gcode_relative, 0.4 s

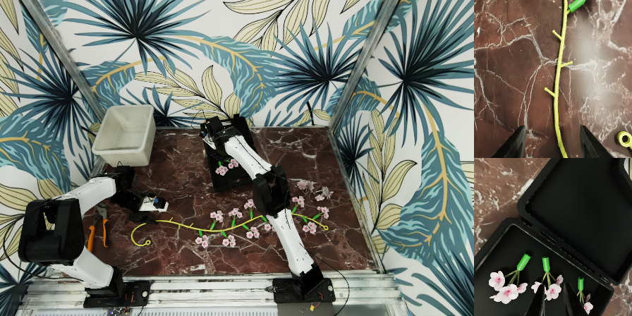R 522 -37 89, 47 3 -88, 72 -60 36, 20. L 254 214 48, -7 -54 -84, -99 14 0, 55. Camera -99 -74 880, 60 -2 -80, -2 -100 1

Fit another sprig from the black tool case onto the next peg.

T1 G91 G1 X-0.1 Y0.0 Z0.0 A-0.1 B0.2 C0.0 S20.3
T2 G91 G1 X-0.1 Y-0.1 Z0.2 A0.0 B0.0 C0.0 S55.9
